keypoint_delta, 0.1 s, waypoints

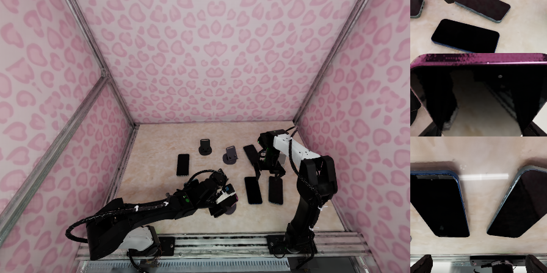R 294 794 388, -1 94 -33, 100 0 -2, 90. L 79 784 275, 72 65 24, 32 0 -95, 72. Camera 885, -1 77 64, 100 2 0

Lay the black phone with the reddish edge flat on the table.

R500499499496501501505500502 L510452503496501511503501489
